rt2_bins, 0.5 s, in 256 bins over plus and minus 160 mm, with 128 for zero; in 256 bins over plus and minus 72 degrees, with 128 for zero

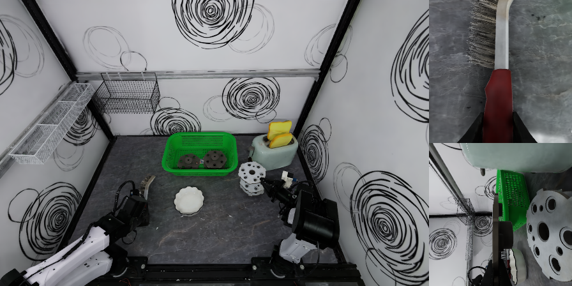R 312 -275 128, 73 68 -8, -6 -5 -100, 6. L 195 262 38, 56 6 -83, 14 -99 2, 31. Camera -148 -69 882, 67 1 -74, 0 -100 -1

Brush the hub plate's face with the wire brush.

0 130 122 123 128 129 125 255 124 131 112 130 132 128 255
